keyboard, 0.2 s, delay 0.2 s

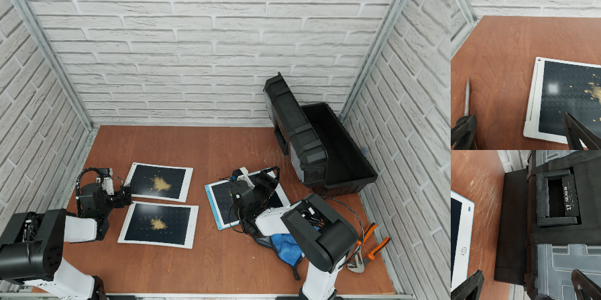R 167 758 497, 59 14 80, 15 -99 6, 93. L -396 829 501, -9 48 87, 100 4 8, 93. Camera 885, 1 77 63, 100 -1 0

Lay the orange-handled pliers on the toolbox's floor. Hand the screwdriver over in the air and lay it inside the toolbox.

R> d9 r2 s24 e1 j5
